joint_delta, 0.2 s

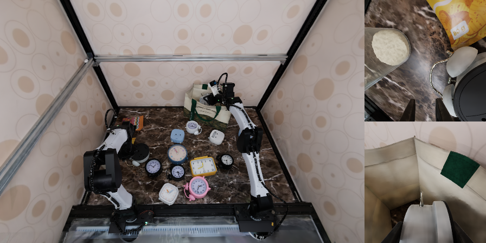R joints 9 153 152 -30 -26 -13, 675 -126 185, 69 55 -46, 61 -79 -4, 56. L joints 6 96 65 -64 -15 -37, 262 377 84, -10 25 -96, 66 -70 -26, 23. Camera -123 68 882, 64 -2 -77, -1 -100 1

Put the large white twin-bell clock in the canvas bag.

R501500486505494500460 L500500500500500500501
